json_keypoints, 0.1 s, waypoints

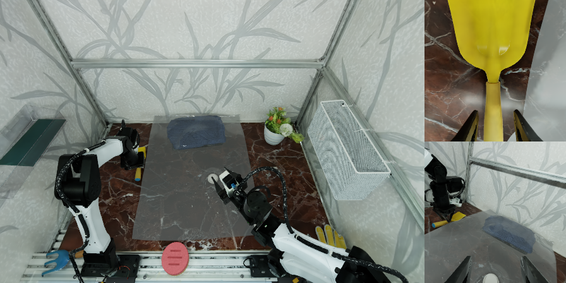R 254 -96 237, 82 57 1, 55 -80 25, 55. L 415 298 39, 18 2 -98, 19 -98 1, 39. Camera -121 -71 885, 63 1 -77, 0 -100 0
{"right": {"points": [155.8, -165.1, 235.2, 233.3, -66.3, 227.5, 274.9, -126.1, 246.0]}, "left": {"points": [393.2, 295.3, 156.8, 420.7, 268.9, 39.2, 409.5, 327.2, 38.5]}}

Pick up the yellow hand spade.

{"right": {"points": [155.6, -164.9, 235.3, 233.6, -66.6, 227.6, 274.8, -126.5, 245.8]}, "left": {"points": [396.4, 297.6, 154.0, 427.0, 270.7, 37.2, 416.1, 329.7, 36.2]}}
